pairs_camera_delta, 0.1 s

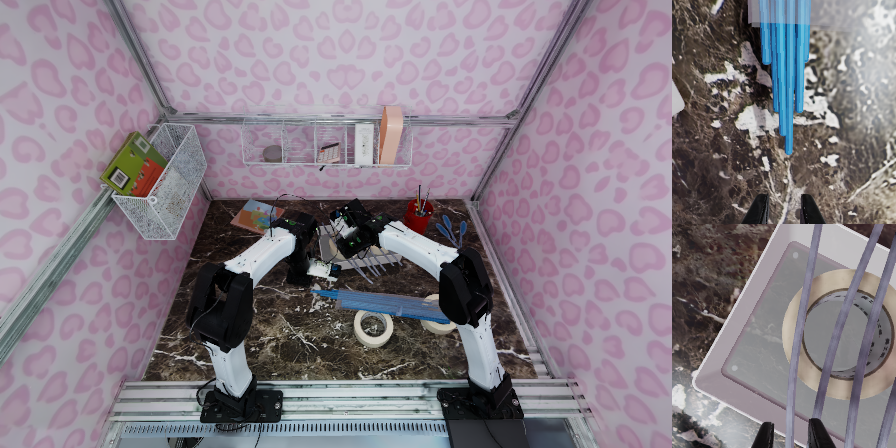R 29 80 925, -32 29 90, 79 -45 42, 19. L -88 177 856, 14 66 74, -14 75 -64, 19. Camera 871, 0 -64 -77

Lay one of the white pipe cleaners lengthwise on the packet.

R: position x=-10 y=-10 z=+11 rotation rx=+2.0 ry=+3.2 rz=+2.4 grip=+1 | L: position x=+0 y=+0 z=+0 grip=-1
